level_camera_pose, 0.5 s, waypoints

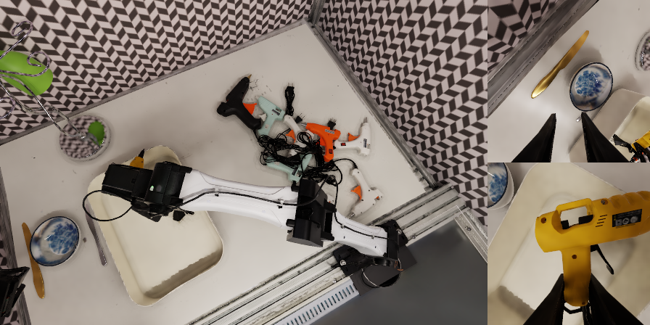R -225 653 122, -39 91 11, 43 8 90, 31. L -500 644 -65, -5 93 36, 30 -33 90, 35. Camera 750, 0 95 31, 100 0 0
R444663280461591511543508590031 L375661234495593536530467590035

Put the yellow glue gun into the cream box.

R445674280470595510544504590000 L375661234495593535530468590036
